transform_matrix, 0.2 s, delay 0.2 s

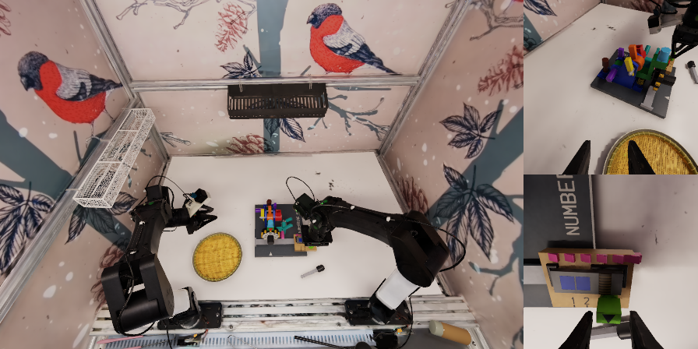R 220 -122 60, 0 0 -100, -1 -100 0, 30. L 283 242 185, 38 -77 -51, -90 -44 1, 32. Camera -119 63 883, 64 0 -77, -2 -100 -1
right matrix: 1.000 -0.010 0.000 0.220 -0.010 -1.000 0.001 -0.122 0.000 -0.001 -1.000 0.060; gripper: 0.030
left matrix: 0.231 -0.897 0.377 0.283 -0.458 -0.442 -0.771 0.242 0.859 0.005 -0.513 0.185; gripper: 0.032

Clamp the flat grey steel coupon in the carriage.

right matrix: 1.000 -0.019 -0.005 0.221 -0.019 -1.000 -0.002 -0.120 -0.005 0.002 -1.000 0.050; gripper: 0.029
left matrix: 0.232 -0.897 0.377 0.283 -0.457 -0.442 -0.771 0.242 0.859 0.007 -0.513 0.185
